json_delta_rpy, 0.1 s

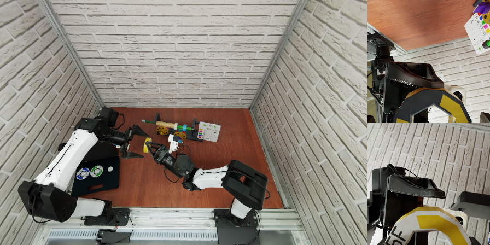R 239 96 277, 55 81 21, 25 8 -97, 66. L 240 123 279, 1 -82 -57, 98 -11 18, 92. Camera -112 -58 881, 63 0 -78, 1 -100 0

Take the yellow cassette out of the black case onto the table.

{"right": {"position": {"x": -0.4, "y": -0.7, "z": -5.5}, "rotation": {"roll": -2.1, "pitch": 0.4, "yaw": 0.0}, "grip": 0.64}, "left": {"position": {"x": 3.7, "y": 12.3, "z": 4.7}, "rotation": {"roll": 0.0, "pitch": -0.3, "yaw": 2.3}, "grip": 1.00}}
